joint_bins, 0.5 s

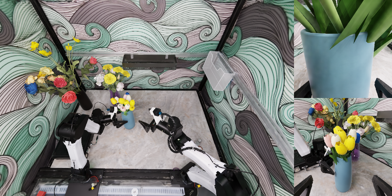R joints 33 61 30 28 -22 0, 266 -52 274, 57 82 -2, 82 -57 0, 94. L joints -8 113 38 74 69 1, 352 95 139, 22 -98 0, -98 -22 0, 94. Camera -128 -65 886, 66 1 -75, 1 -100 0

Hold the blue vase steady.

128 128 128 128 128 128 255 128 129 128 129 128 128 255
